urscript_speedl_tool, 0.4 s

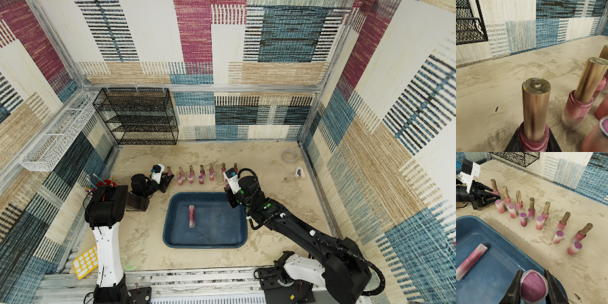R 16 726 439, -50 52 69, 80 -2 60, 24. L -293 881 606, 57 23 79, 81 0 -59, 24. Camera 911, 1 75 66, 100 -2 0

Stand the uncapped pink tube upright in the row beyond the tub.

speedl(in_tool([-0.001, 0.033, 0.031, -0.23, -0.24, 0.21]), a=5) # right
rq_move(255) # right
speedl(in_tool([0.001, -0.001, -0.001, 0.00, -0.01, 0.00]), a=5) # left
rq_move(92) # left
